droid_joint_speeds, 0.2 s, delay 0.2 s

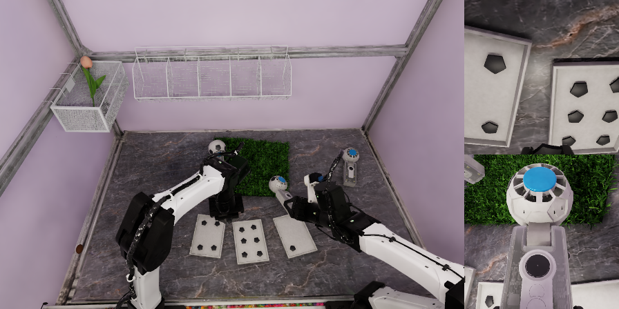R joints 28 67 35 -10 -6 36, 293 -133 119, 62 44 -65, 8 -86 -51, 47. L joints -38 107 86 -69 7 -44, 264 74 89, -9 -9 -99, 11 -99 8, 18. Camera -120 67 878, 64 -1 -77, -2 -100 -1

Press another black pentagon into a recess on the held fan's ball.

[0.00, 0.00, 0.00, 0.00, 0.00, 0.00, 0.99, -0.25, 0.36, 0.81, -0.14, -0.20, -0.30, 0.87]
